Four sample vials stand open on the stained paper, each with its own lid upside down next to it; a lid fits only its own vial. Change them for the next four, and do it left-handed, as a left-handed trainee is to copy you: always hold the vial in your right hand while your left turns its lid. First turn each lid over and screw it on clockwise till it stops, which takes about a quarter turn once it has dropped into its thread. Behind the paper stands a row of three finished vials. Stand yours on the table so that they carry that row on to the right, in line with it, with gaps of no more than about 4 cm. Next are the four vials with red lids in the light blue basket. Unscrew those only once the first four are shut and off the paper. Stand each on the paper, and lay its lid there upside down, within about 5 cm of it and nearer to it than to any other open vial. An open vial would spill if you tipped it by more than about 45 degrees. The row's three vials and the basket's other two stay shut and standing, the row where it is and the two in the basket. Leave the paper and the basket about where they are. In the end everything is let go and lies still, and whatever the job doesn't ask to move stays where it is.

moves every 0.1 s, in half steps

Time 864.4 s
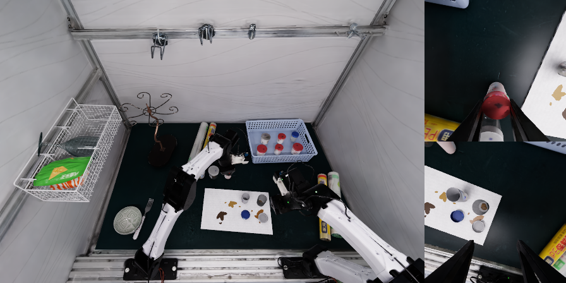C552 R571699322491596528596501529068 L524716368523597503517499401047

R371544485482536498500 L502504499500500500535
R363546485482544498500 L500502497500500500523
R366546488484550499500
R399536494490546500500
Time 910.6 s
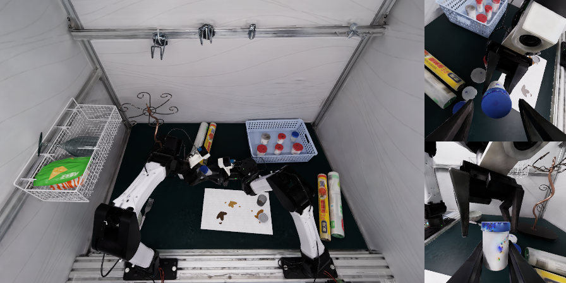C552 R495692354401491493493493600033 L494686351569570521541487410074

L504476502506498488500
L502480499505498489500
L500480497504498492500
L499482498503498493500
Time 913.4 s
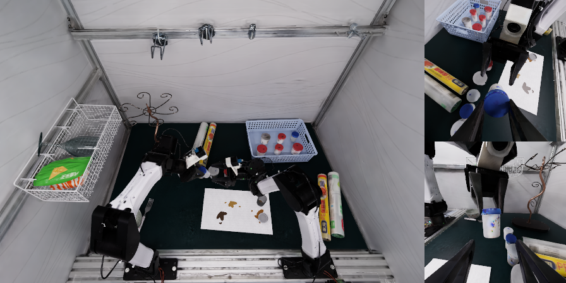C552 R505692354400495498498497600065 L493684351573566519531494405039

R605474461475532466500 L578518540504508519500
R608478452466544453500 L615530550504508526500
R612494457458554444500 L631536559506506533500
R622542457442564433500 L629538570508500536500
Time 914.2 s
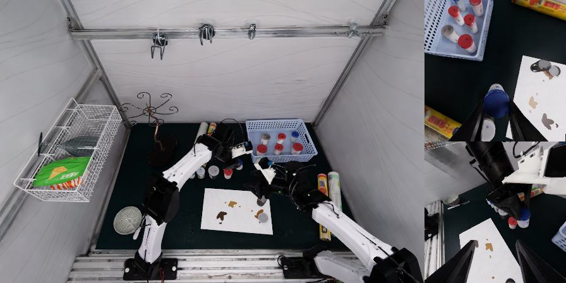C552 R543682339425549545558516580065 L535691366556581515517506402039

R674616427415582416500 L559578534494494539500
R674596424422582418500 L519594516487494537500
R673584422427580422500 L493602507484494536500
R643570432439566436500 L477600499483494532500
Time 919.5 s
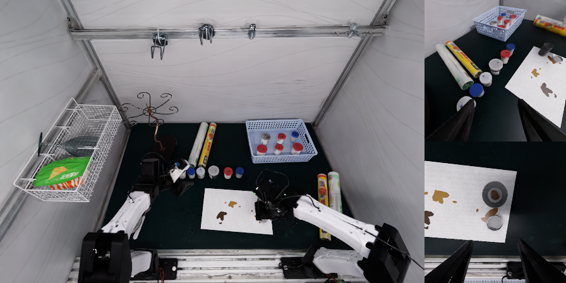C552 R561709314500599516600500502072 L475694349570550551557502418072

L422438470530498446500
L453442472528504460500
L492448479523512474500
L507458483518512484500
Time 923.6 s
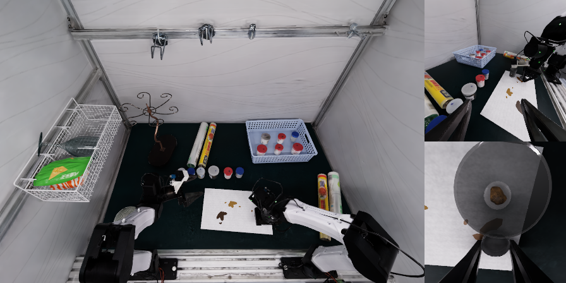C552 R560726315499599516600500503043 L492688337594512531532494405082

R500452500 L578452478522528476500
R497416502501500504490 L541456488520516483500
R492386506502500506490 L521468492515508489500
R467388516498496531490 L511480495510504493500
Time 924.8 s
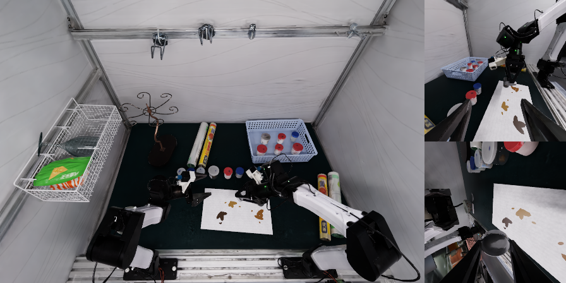C552 R529699329418557501557582500043 L499683335597501523523500403082

R362384555496480631490
R389382548502484612490
R408384539507484599490
R432400522509484577490
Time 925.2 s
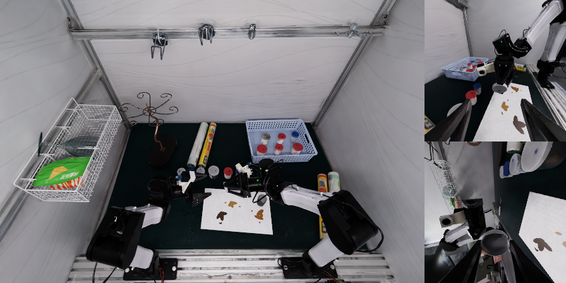C552 R516693337402522499522598496043 L499683335597501523523500403082

R453416507509486560490
R473428497510488542490
R487438492513492528490
R494448492513494518490
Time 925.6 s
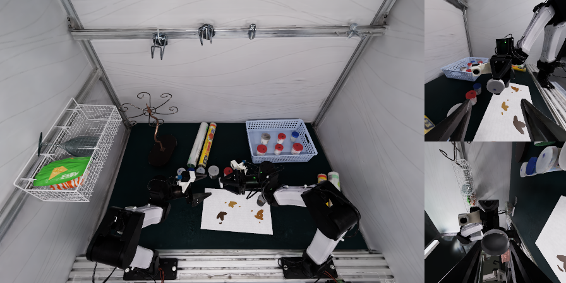C552 R512687338400504496504600498043 L499683335597501523523500403082

R495466494508494511490
R495476494506496508490
R495482494506496505490
R495486496506498505490
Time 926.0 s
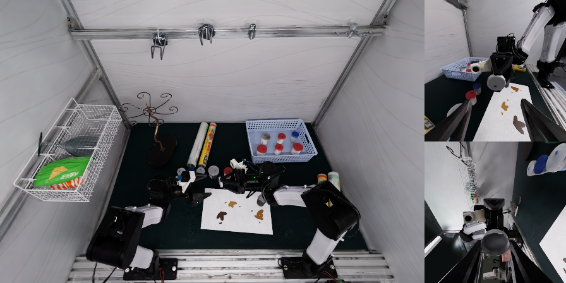C552 R512685338400501495501600500043 L499683335597501523523500403082

R496490498
R498494501
hold
hold
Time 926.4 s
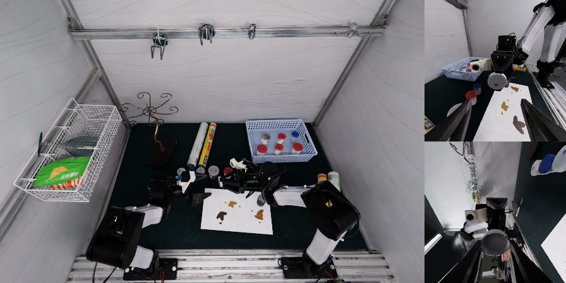C552 R511683337400499494499600502043 L499683335597501523523500403082

hold
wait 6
L513496501
L527492503
L542490507
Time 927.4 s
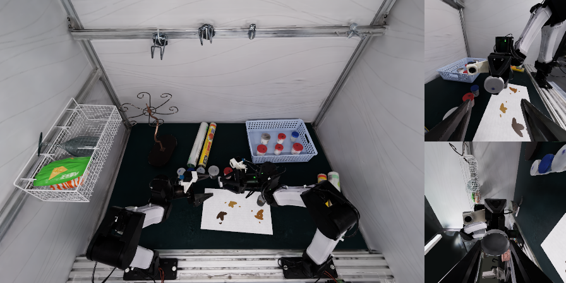C552 R511684337400499494499600501043 L503682334598500519519500402082

L545492515
L542498521499492498500
L535504524497490500500
L524504522497490500500
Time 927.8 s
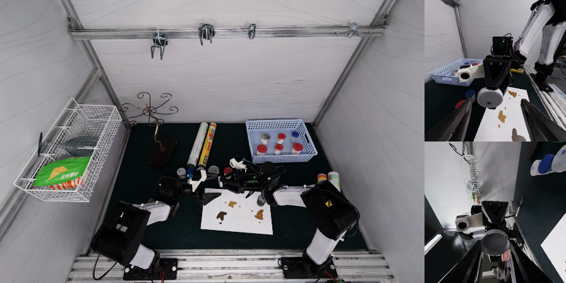C552 R511684338400499494499600501043 L510682334598501518518499402082

L515496521502490499500
L506494518502490499500
L501498514502492499500
L498498511500492500500
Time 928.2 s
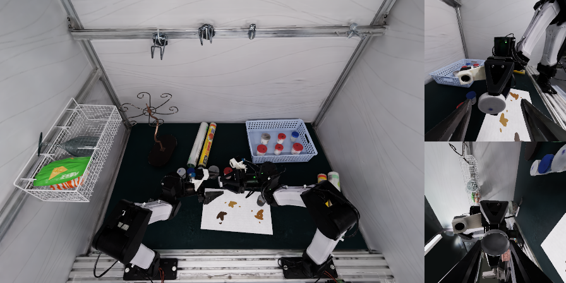C552 R511684338400499494499600501043 L512682335598501519519500402082

L498500511500494500500
L497498510500494500500
L499498508502494499500
L497498507
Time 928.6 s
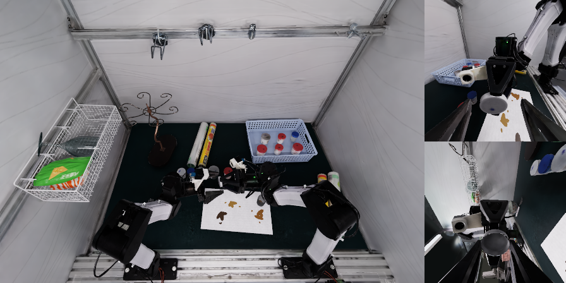C552 R511684338400499494499600501043 L512682336598501521521500402082

L499498506
hold
hold
hold
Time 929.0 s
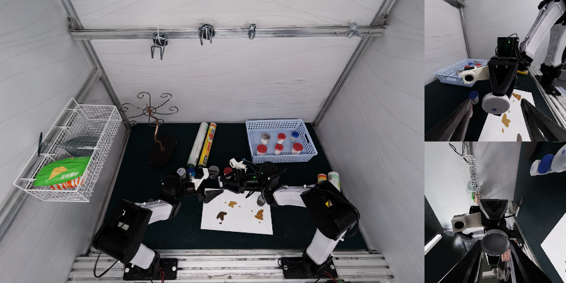C552 R511684338400499494499600501043 L512681337598500522522500402082

hold
hold
hold
L500502497498500501460
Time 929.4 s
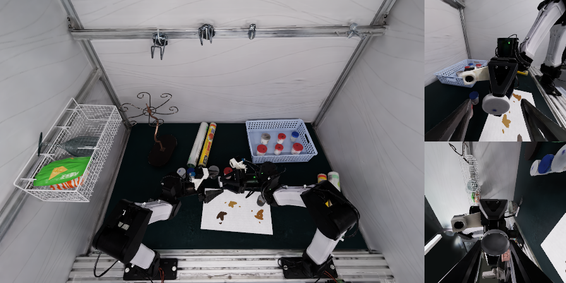C552 R511684338400499494499600501043 L512681337598500522522501402073

L500502497498500501460
L499502498498500501471
L499502498498500501491
L500502497498502501492
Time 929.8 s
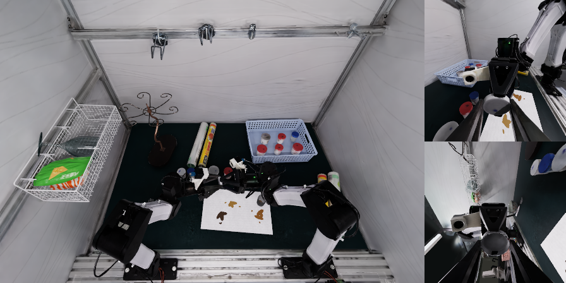C552 R511684337400499494499600501043 L512681337597500523523500403043

L500502497498502501492
L500502497498502501492
R500500500500500500540
R500498500500500500540
R500500500500500500527
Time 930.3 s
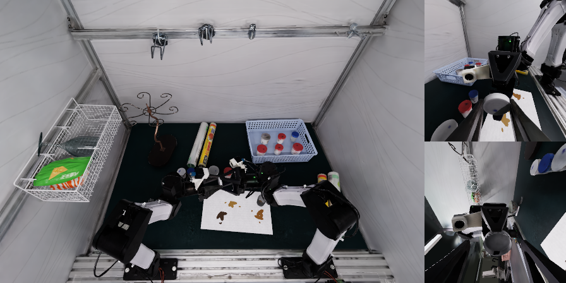C552 R511684337400499494499600501081 L512682337597501523523498403043

L499496498
L499492498
L499492498
R514500502 L485492496
R526500506 L470494492
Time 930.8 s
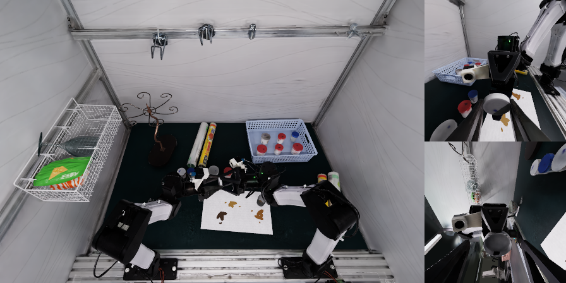C552 R512684338400499494499600501082 L511682337598501522522499402043

R551502513506500498500 L447502489497496507490
R572502517512502496500 L428516485489492515490
R595504526532506489500 L418542485469480539490
R610502527552508483500 L412568484450472561490
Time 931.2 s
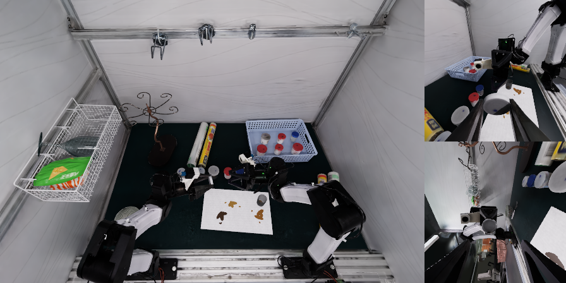C552 R523684345400503500503599510082 L501678335596508528528500404043

R625502533572510477500 L408600485431464582490
R628508538582510473500 L395620491417454597490
R629514543588510471500 L378640484405444610490
R628520538589510470500 L361646472397440621490
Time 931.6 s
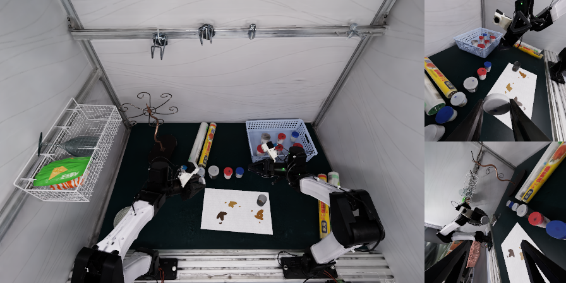C552 R545684356402513516519586548082 L492685338581545538547489413043

R628520534591508469500 L350642460395440625490
R626514535593508468500 L347642452395440625490
R624508539594508470500 L356638443402448614490
R624512542592508471500 L366624441411452606490
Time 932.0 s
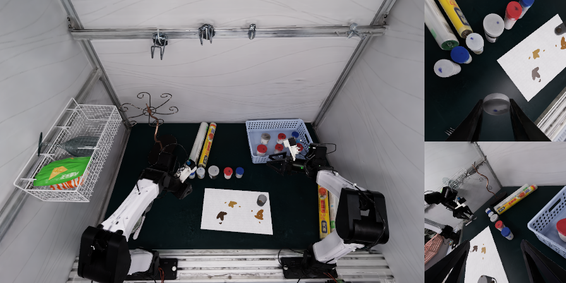C552 R568684366408518534539550577082 L475702337534592522575488435043

R619514542589508473500 L391606451435462581490
R616506545589508476500 L416596462456470562490
R586496534575504481500 L443586472474480539490
R560488526563500484500 L464588477483488524490
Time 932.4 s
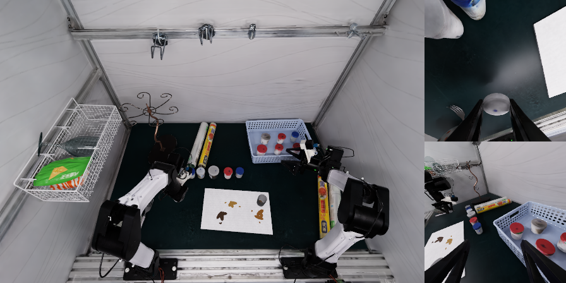C552 R588688374414515549551513585082 L465715335506600505585497447043

R527482510540494491500 L476580480487494517490
R507482500524492495500 L484568484491496511490
R498486494512492499500 L489548491494496509490
R496492491504494502500 L490538490495498506490
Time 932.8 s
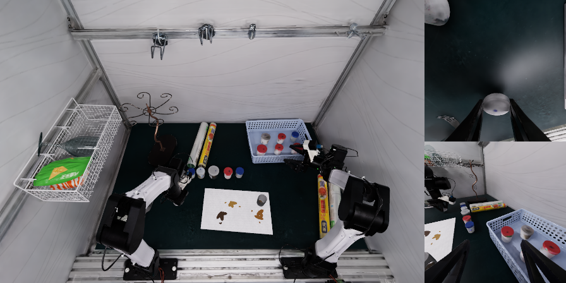C552 R590686376414512550550498586082 L464723334504600504585499448043

R496496491501494504500 L489530485493498507490
R496496491499494506500 L487526482491498509490
R496498491498496504500 L488524479490498507490
R497500492 L486522478489498508490
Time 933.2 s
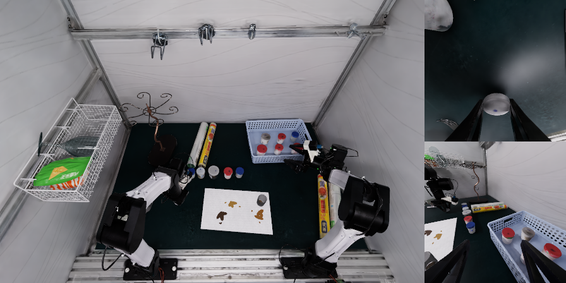C552 R589685375413511549549497587082 L464723335504600506586500448043

R499502496 L487522475489498508490
R499504496 L487522475489498508490
R500504497 L488518477489498508490
R499504498 L491512484492498506490
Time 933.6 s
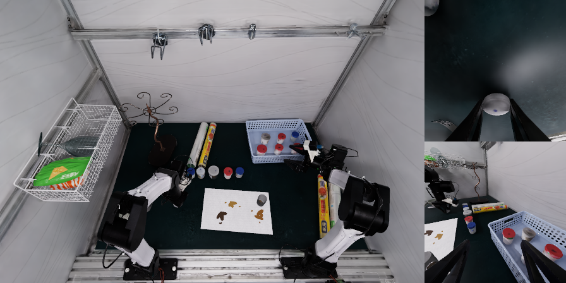C552 R589685375413510548548497588082 L463726333501600502586500449043

L496504491
L498500494
L499500496
hold
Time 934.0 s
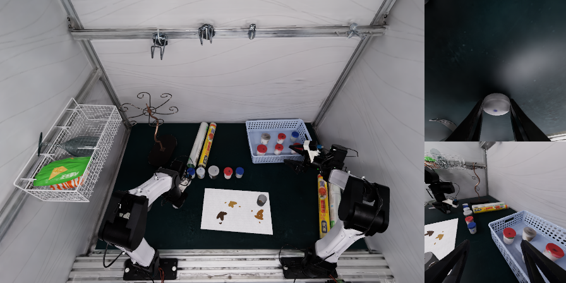C552 R589685375413511548548499588082 L462726332500600501586500449043

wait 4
L500502500
L501506502
L501506502500500497528
L501504502500500497528
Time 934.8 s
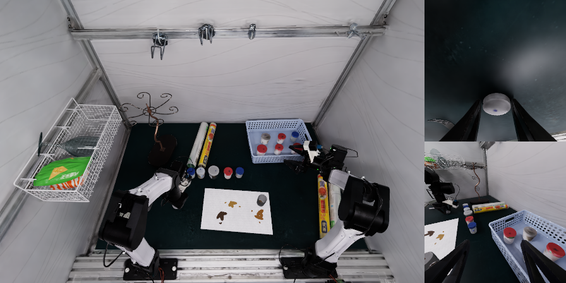C552 R589686375413511548548499588082 L462726332500600500586500449060

L501502504502500499519
L502500506
L502500506
L502500506
L502486506
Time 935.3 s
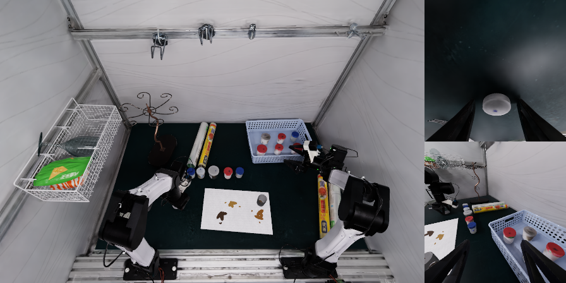C552 R589686375413511548548499587082 L462727332500600500586500449070

L501470504
L501444504
L502416506
L513400508505502496500
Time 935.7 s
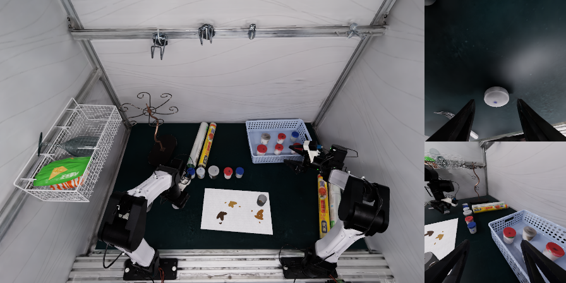C552 R589686375413511548548499587082 L462721332499600499586500449070

L524396502506502495500
L564420493505506494500
L599440488505508494500
L635458489509508491500
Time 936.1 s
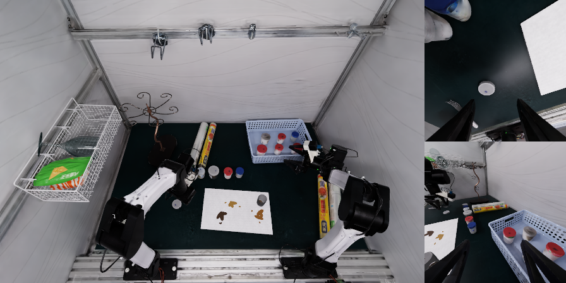C552 R589686375413511548548499587082 L474710332501600503582501443070

L651466495509506489500
L659476502511502487500
L662480507512502486500
L665478510514500485500
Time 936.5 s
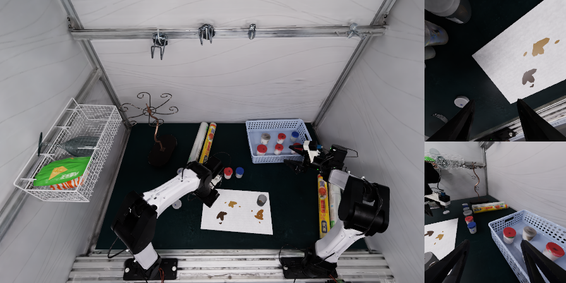C552 R589686375413511548548499587082 L499708330506600507577500436070

L667474513516502484500
L667474516516502484500
L667476516517502486500
L664476515518502487500
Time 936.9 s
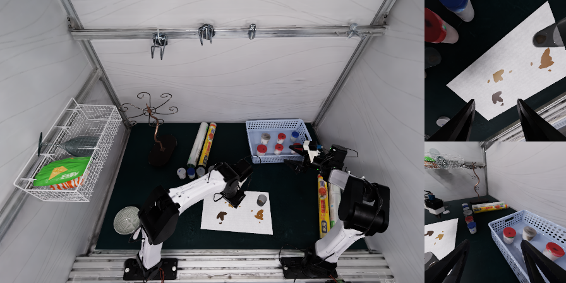C552 R589686375413511548548499587082 L527707330514598512573498432070

L663476514518504487500
L655476510516504488500
L646478508515504489500
L609482508513502493500
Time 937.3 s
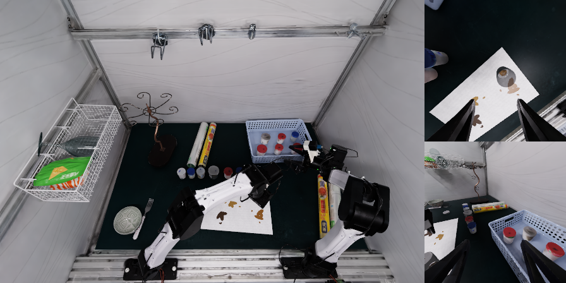C552 R589686375413511548548499587082 L554705331522596518569498428070

L575486508510502497500
L529490506506498501500
L506490508
L496492508
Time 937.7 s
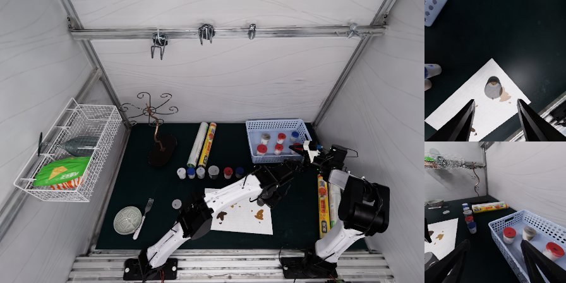C552 R589686375413511548548499587082 L560705331522596519568499427070

L499490508
L503490510
L504490509
L504490509
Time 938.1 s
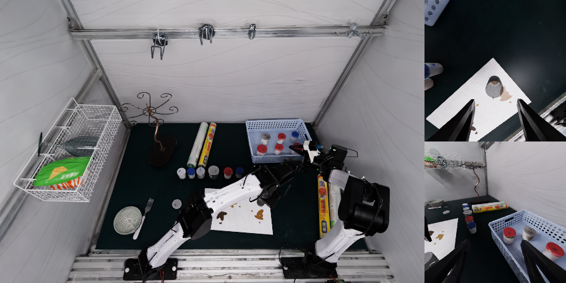C552 R589686375413511548548499587082 L560704331522596520569499428070

L503494508
L501498504
hold
hold
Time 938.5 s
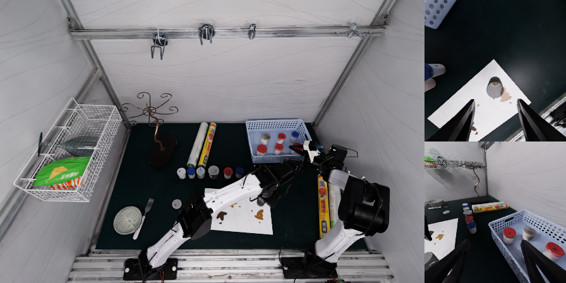C552 R589686375413511548548499587082 L560703332522595521569500428070

hold
L500520503
L500536503
L498558504
L495564504
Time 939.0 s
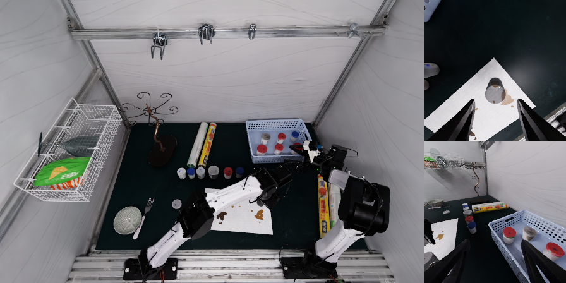C552 R589686375413511548548499587082 L560710331520596520569501428070

L502550506
L507534507504502495500
L510514507504502492500
L507510507504502495500
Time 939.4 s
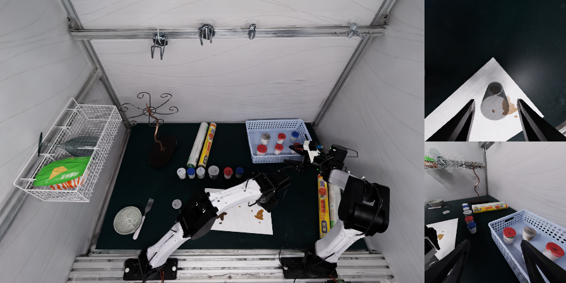C552 R589686375413511548548499587082 L560717331520596520569500428070

L501508504
L498502501
L496504501
L493504500
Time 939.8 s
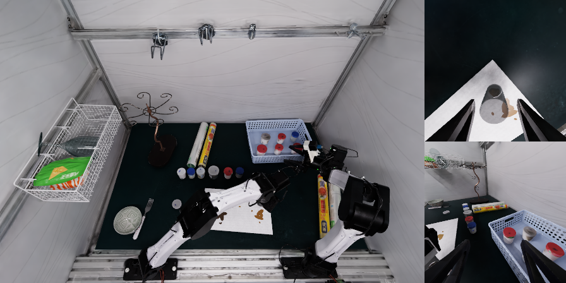C552 R589686375413511548548499587082 L561717332522595521569500428070

L493504500
L493504500
L494500499
L497496502
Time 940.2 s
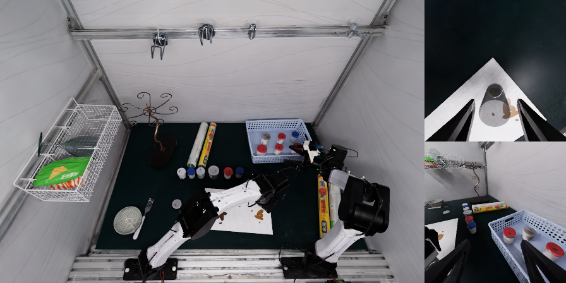C552 R589686375413511548548499587082 L560718331521596520569501428070

L500492503
L500490503
L500490503
L501490502
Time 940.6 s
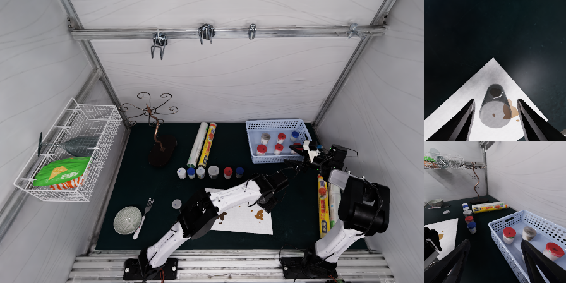C552 R589686375413511548549499587082 L560719332521596520569501427070

L500490500
L500490500
L500490500
L500490500
L500492500
L502494499
hold
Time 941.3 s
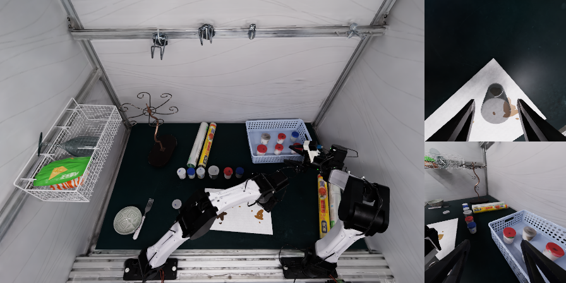C552 R589686375413511548549499587082 L560717332521595521569501427070

hold
hold
L500502500500500500461
L500502500500500500461
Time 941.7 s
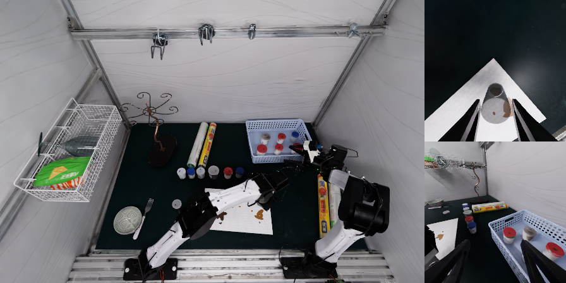C552 R589686375413511548548499587082 L560717332521595521569501427045

L500502500500500500479
L500502500499500498493
L500502500499500498493
L502502499500500500493
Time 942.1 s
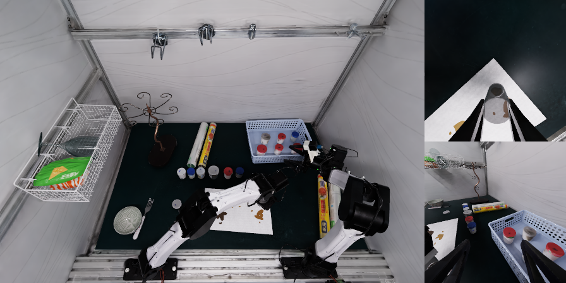C552 R589686375413511548548499587082 L560717332522595521569501427038

L502478499
L500456500
R471502491502494503500 L500418500502500496490
R442504485504488505500 L502392499503500490490
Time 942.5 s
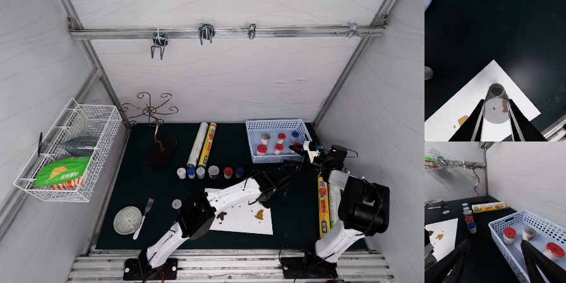C552 R588686374413510548548499588082 L561711332523595522569500427038

R403506474505478506500 L481388501503498488490
R374500472507472507500 L465388506504496485504
R363498470510472510500 L428410517502492482500
R364500472510474510500 L398442526499488478490
